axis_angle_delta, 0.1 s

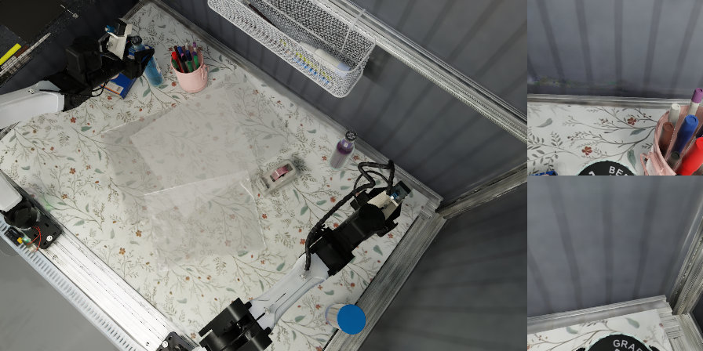R 610 -438 219, 92 -19 -34, -21 -98 0, 30. L 550 326 181, 93 3 -36, 4 -100 0, 61. Camera 244 -343 1120, 23 18 -96, 62 -78 0

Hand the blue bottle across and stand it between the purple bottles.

right position: 3.9 -1.6 -0.3; rotation: 0.29 0.91 -0.30 2.0; gripper: 0.0
left position: 0.0 0.3 -0.4; rotation: -0.17 0.98 0.03 0.8; gripper: 6.0
